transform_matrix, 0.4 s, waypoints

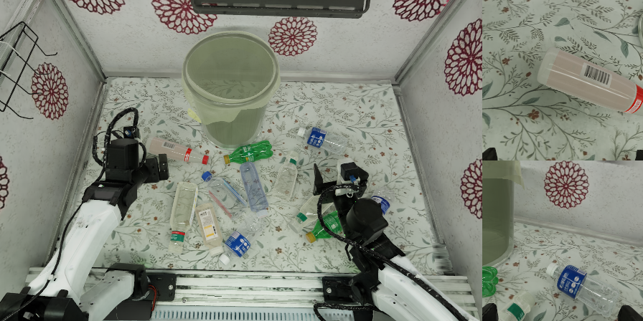R 294 -212 191, 98 14 -12, 15 -98 13, 83. L 322 298 133, 68 4 -73, 9 -99 4, 94. Camera -25 38 860, 44 -1 -90, 1 -100 2
right matrix: 0.101 0.155 0.983 0.294 0.149 -0.979 0.139 -0.212 0.984 0.132 -0.122 0.191; gripper: 0.083
left matrix: 0.730 0.094 0.677 0.322 0.093 -0.995 0.038 0.298 0.677 0.035 -0.735 0.133; gripper: 0.094

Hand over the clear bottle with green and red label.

right matrix: -0.208 0.476 0.855 0.196 0.213 -0.831 0.514 -0.089 0.955 0.289 0.072 0.234
left matrix: 0.926 -0.023 0.377 0.270 -0.015 -1.000 -0.025 0.225 0.377 0.017 -0.926 0.116
